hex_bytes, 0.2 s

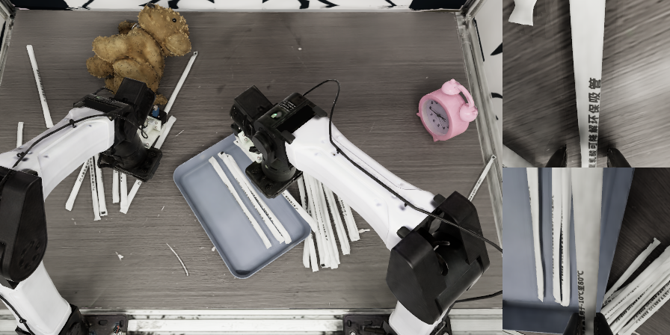R 49 736 220, 1 100 -3, 77 1 64, 7. L -234 830 272, -2 100 -5, 92 0 -40, 27. Camera 843, 0 95 32, 100 0 0

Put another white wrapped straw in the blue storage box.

83A7828B98027F3849EFE7FE7F7803800800800AE0
